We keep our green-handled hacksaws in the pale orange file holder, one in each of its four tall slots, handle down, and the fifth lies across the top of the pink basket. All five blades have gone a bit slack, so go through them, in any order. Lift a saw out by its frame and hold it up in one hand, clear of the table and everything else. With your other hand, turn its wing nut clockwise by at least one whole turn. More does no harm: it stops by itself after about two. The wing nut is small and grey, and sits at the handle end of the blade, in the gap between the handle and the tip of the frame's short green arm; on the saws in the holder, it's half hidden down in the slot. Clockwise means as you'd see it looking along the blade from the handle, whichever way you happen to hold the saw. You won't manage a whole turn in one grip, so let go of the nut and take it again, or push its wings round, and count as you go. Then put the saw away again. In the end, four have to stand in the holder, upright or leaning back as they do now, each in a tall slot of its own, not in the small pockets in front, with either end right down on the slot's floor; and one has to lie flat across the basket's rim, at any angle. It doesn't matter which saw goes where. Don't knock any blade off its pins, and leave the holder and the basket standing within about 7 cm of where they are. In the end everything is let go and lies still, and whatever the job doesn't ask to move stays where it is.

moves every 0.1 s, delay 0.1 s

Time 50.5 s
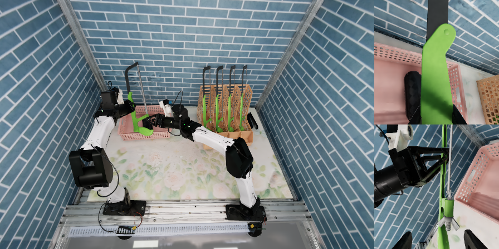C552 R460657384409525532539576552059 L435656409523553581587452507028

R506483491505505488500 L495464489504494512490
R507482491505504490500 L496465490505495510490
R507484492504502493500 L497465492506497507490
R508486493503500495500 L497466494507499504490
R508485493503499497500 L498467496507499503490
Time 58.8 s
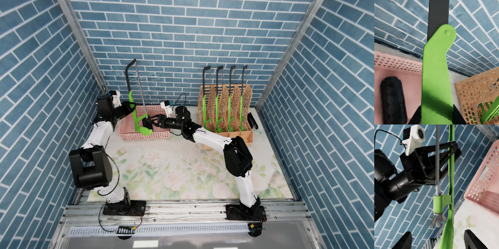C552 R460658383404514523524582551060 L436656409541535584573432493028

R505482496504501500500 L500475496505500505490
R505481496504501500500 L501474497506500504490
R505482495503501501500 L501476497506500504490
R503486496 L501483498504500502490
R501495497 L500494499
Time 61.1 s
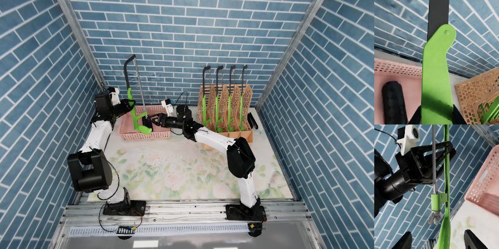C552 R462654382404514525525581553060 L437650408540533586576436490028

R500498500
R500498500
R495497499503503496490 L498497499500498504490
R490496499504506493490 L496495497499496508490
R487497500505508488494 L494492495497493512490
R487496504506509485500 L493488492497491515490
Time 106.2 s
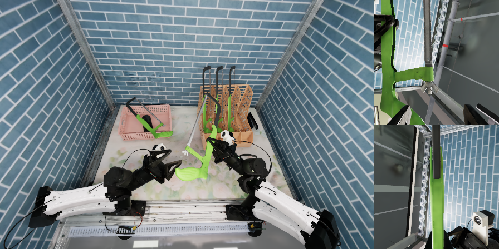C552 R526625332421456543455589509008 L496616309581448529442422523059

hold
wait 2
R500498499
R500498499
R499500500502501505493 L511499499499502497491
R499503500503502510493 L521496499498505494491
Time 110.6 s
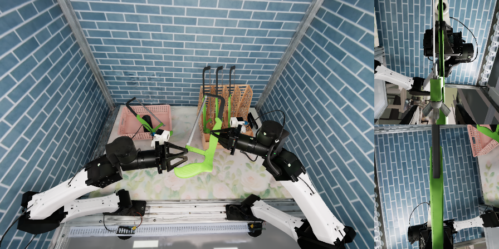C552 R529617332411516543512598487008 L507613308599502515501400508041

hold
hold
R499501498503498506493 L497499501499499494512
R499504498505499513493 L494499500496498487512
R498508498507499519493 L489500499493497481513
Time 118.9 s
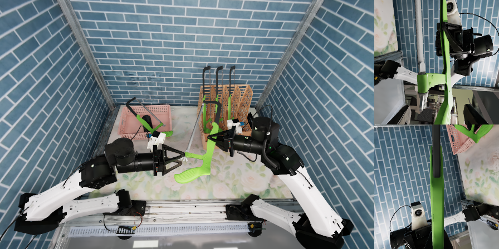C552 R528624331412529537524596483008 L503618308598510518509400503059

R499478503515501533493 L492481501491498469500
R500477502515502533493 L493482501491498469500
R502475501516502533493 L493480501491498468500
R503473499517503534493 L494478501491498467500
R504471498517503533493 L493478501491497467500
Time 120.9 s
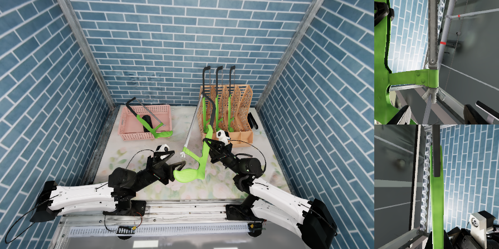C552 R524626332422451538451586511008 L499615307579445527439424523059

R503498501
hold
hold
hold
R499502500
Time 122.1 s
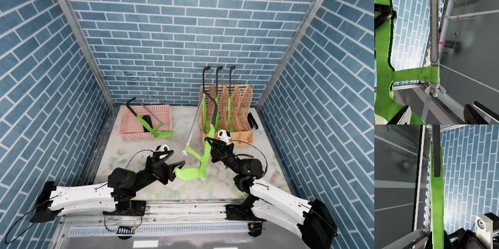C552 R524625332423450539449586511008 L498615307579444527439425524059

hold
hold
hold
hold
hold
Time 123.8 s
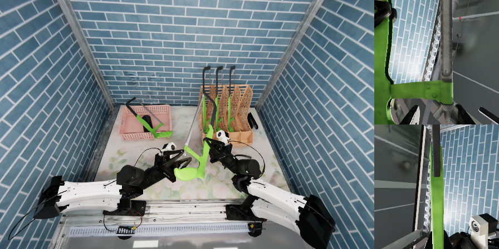C552 R524626333424447539447584512008 L506614310579446528440424524040

L498494502499499498493
R499502501 L499497501
R499503502
R498504502
R498504502
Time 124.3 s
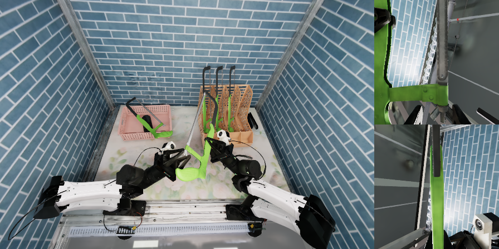C552 R524625332425445538446583513008 L505613310578445530438425523034

R498503502 L500499499500501499466
R499502501 L500499499500501499466
R499502501 L502503499500501501479
R499502501 L501502498501501501478
R499502501 L501502498501501501478
R501499500497500492493 L502503499502501508490
R502495500495500486493 L503504499504502514490
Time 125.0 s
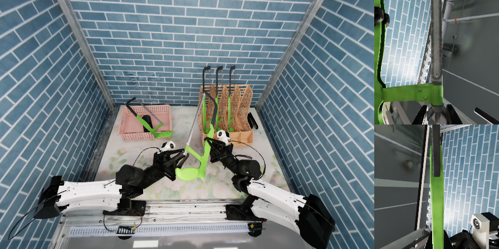C552 R524625332425446539446584512008 L504612310577444530437426523022

R502491499493498478493 L504504497507502522490
R501488500493498474493 L504504497509502525490
R499489501492497472493 L504507497509502528490
R499494501491497470493 L504512497509503530490
R498498501490497469493 L505516497509503532490
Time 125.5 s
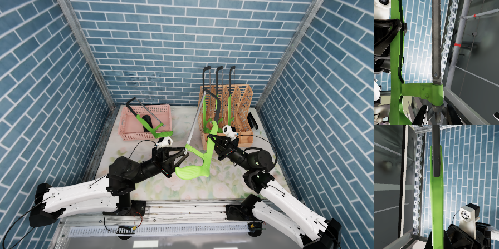C552 R526618332413471540470595505008 L505609310589463525458411517022

R498501500489497468493 L506520497509503533490
R497505500489497468493 L506522496509503534490
R497506500489497468493 L504522496509503534490
R499510499490498472493 L505524496508503531490
R499514499491498475493 L505527497507503528490
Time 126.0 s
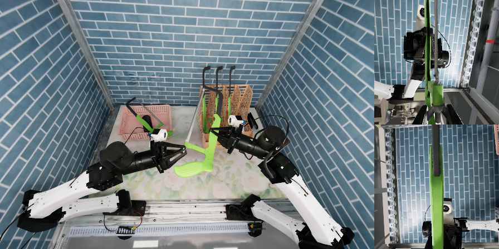C552 R527609331408503539501600496008 L505605309597489522488401507022

R499520500492498480493 L505530498505503522490
R500519501494499485493 L504526499504503517490
R500515501496500490493 L504519499503503511520
R500509501498500494493 L504510498503503506520
R500503501500500497493 L504503498503503502518
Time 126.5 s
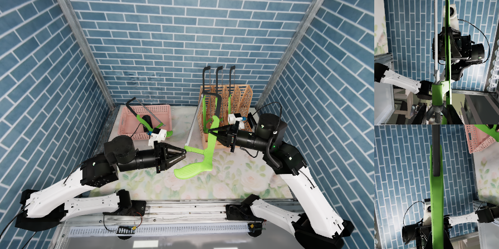C552 R527615332410522538519597487008 L506612309598508520507400506032

R500495498 L501499499503501501500
R500489494504497501493 L498497500
R500489494504497502493 L498497501
R500493494505498507493 L495497501500499494513
R500500495506499513493 L492499500497498488513
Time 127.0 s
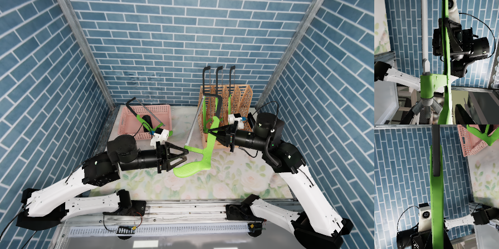C552 R527616333411524539521597487008 L507613309598509518508400503046

R500505496507500519493 L488502500494498482513
R500505499507501522493 L485499499492498478507
R498496502506500519493 L489492500493498481500
R498490503508501521493 L491489500493498480500
R498487502509501523493 L494492502492498479500
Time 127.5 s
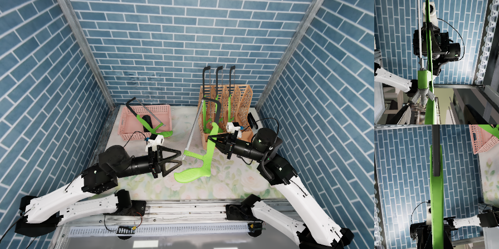C552 R527622331409507540504600491008 L501614307598490519489401507059

R500490501508501519493 L495499502493498483500
R500490501507502519493 L496496502493498483500
R500488501508502520493 L497491501493498481500
R501492500508503520493 L497493502493498481500
R502494501507503520493 L497495503492498481500
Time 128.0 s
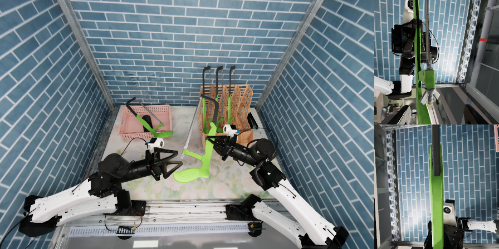C552 R525625331409487539485599498008 L500616307595475520472405513059

R504492502507504520493 L495493503493498481500
R505488502506504517493 L495492502494498484500
R506487502504504513493 L495492502495498488500
R506487503503504509493 L495492503496499492500
R505492503501503507493 L497497504496499495500
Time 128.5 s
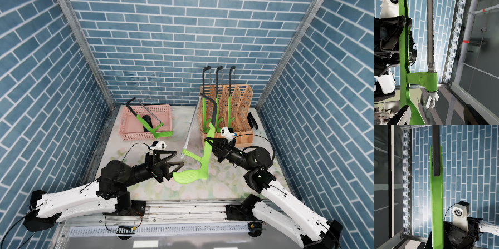C552 R524623331412473538472596504008 L499614307590462523458411515059

R504498504499503504493 L499502503496500498500
R503500505498503504493 L500504502497500499500
R502502505498503502493 L500505503
R502503504 L500504502
R501502502 L500502501
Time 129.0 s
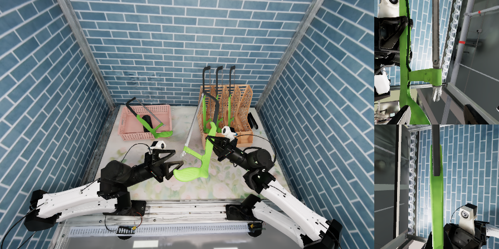C552 R525622332414470540469595505008 L499614307589461523457412518059

hold
hold
hold
hold
hold
R499501499501499501493 L504498503499500499490
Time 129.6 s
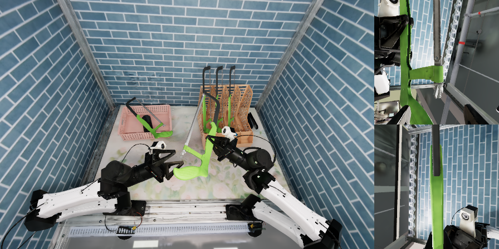C552 R525623332414470541469595505008 L499615307589461523456412518059

L508496507499500497490
L513494508499500497490
L516492507
L511491502500501498491
L503487500501501497493
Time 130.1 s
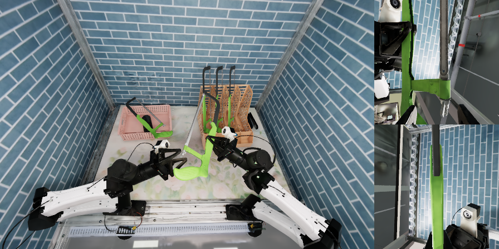C552 R526623332414468541468594505008 L504616310589462525457412520044

L498483498501501495500
L496483497501501495500
L497485497501501496500
L498487498
L498489498501500498494
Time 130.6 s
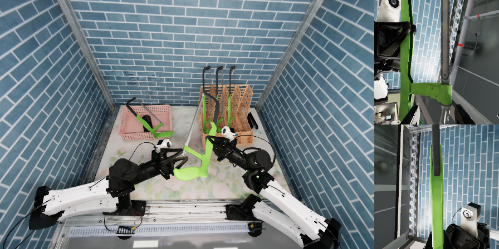C552 R525623332414468540467594505008 L504614310588459525454413519040

L500494499500500499494
hold
L502503501
L501503500
L501502500
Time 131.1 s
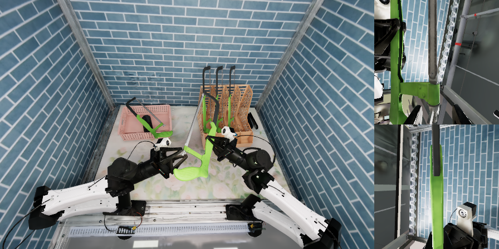C552 R525623332414468540467594505008 L503612310587458525453414519035

L500502500500500501465
L500502500500500501465
L500502500500500501485
L499499500500500500493
L499500500500500500493
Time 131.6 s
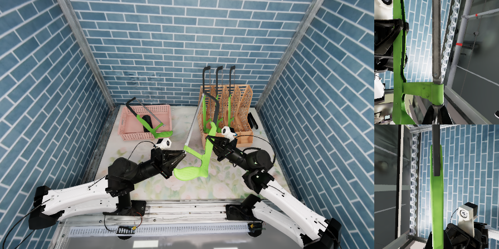C552 R525622332414468540467594505008 L504612310588459525454413519008

L499500500500500500493
R501498500498500494493 L500500500502500506493
R501495500497500489493 L501501500504501512493
R502491500495499482493 L502503500506501518493
R502490500494499477493 L503504499508502522493
R501493500493498473493 L503509499509502525493
R500496499491498472493 L504512499508502527493
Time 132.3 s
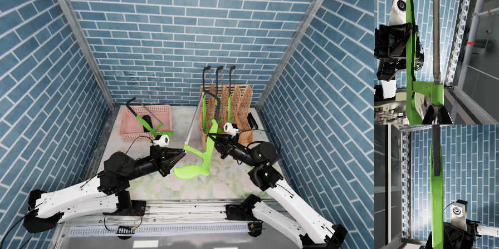C552 R526617332410484540483599501008 L503609310594473522469406514008

R500499499491498471493 L503515499508502528493
R500504499490498471493 L505519498508503530493
R500508500489499470493 L505523499508503531493
R500511500488499470493 L506527499508503532493
R501514501488500469493 L506529499507504532493
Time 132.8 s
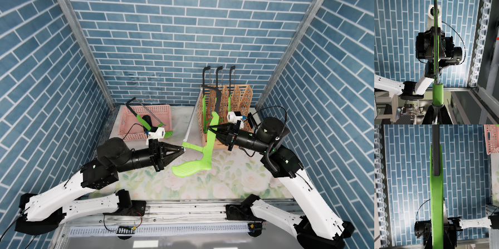C552 R525608332408513538512599495008 L503606310598497521496400504008

R501515501487500469493 L506530499507504533493
R502518501488501472493 L507530499506504530493
R502519500489501475493 L507530499505504526493
R504522499490502481493 L507529499503504520493
R504519498492502486493 L507523499502503515493
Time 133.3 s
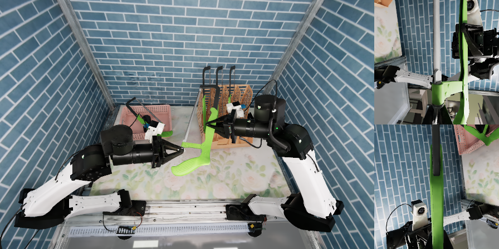C552 R524606333415539535537592487008 L503609310595522521523403497008

R504514498495501491493 L506516499502503509535
R504508498497501495493 L506509499502502505535
R503504499499500497493 L504505500502502502525
R503501496 L502503500
R502500496 L501502500
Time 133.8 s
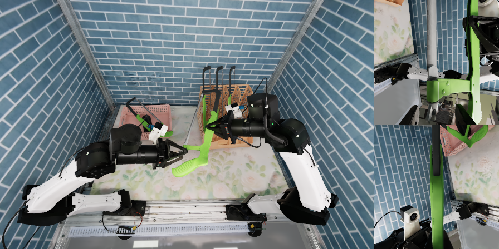C552 R525611334420549534545587481008 L505613310593530519532405496041

R502499497 L501502500
L497501499500500501511
L492499499500500501511
L490498499499500501506
R499498499 L490497498499500501508
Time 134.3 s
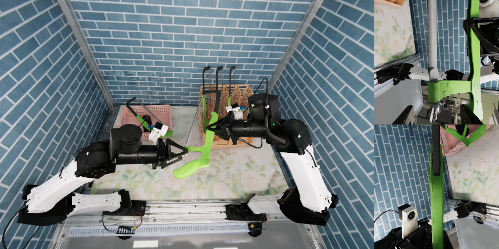C552 R525611333420550534546587482008 L505614309593532519533406494051

R499498499 L490497498499500500508
L490498498499500500505
L489497498
L489496498
L492496498
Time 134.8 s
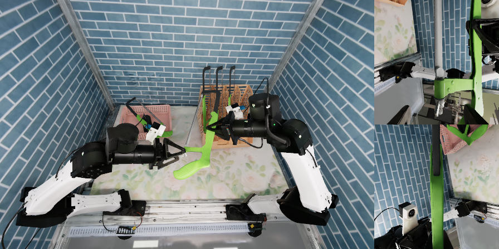C552 R525610332419549533546587482008 L502613309593533519534406495059

L494498499
L496499499
L497499499
L497498499
L497498499
L497498500
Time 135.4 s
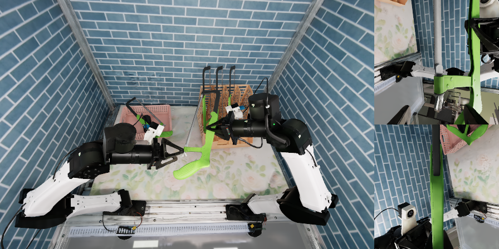C552 R525610332419549533546587482008 L501613309593533518534406495059

L498498500
hold
hold
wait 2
R508506509503502496493 L499500503500499498500
R516512517506504492493 L498500506500499496500
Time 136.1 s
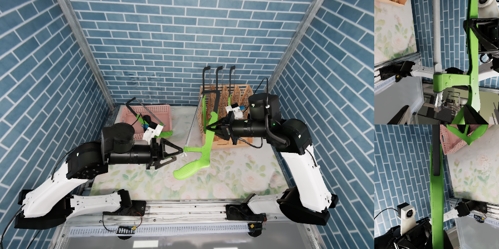C552 R525610333420549533546587482008 L500612309593532518534406495059

R521516522507504489493 L497501508500498494500
R522519522507504486493 L499503507500499493500
R521522521507503485493 L502502505500500493500
R521522521507503485493 L503500505500500492500
R523520521507503485493 L504499505499500492500
